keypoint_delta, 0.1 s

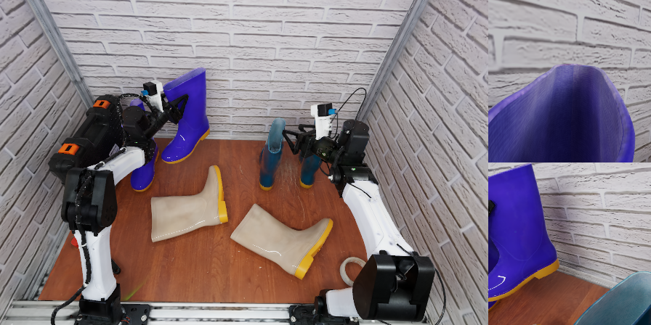R 169 507 546, -63 15 76, 77 23 59, 72. L -200 516 717, 58 -27 77, 79 -7 -61, 46. Camera 868, 3 77 64, 100 -4 0

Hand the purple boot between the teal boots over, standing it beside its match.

R506516487535531537548524502 L498538503438493544506484484
